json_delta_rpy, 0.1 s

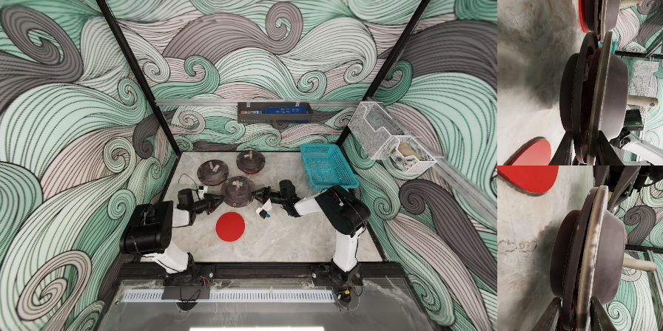R 344 26 82, 30 91 -29, 11 27 96, 25. L 321 199 83, 51 -81 -29, 20 -21 96, 23. Camera -55 60 795, 65 0 -76, 0 -100 0

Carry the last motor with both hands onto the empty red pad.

{"right": {"position": {"x": -7.7, "y": 1.2, "z": 9.6}, "rotation": {"roll": 0.1, "pitch": -0.3, "yaw": -0.8}, "grip": 0.00}, "left": {"position": {"x": -12.3, "y": 1.5, "z": 7.4}, "rotation": {"roll": -0.2, "pitch": 0.3, "yaw": -0.6}, "grip": 0.00}}
